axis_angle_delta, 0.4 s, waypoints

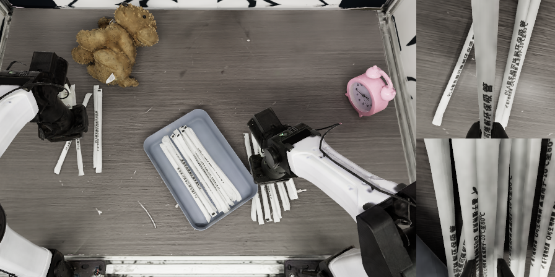R 233 -177 25, -1 1 -100, 16 -99 -1, 16. L 322 290 70, -2 0 -100, 20 -98 0, 7. Camera 52 -29 843, 32 0 -95, 0 -100 0

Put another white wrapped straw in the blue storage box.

right position: -0.7 -0.5 0.9; rotation: -0.74 0.56 0.36 1.3; gripper: 1.5
left position: 0.0 0.0 0.0; gripper: 0.5
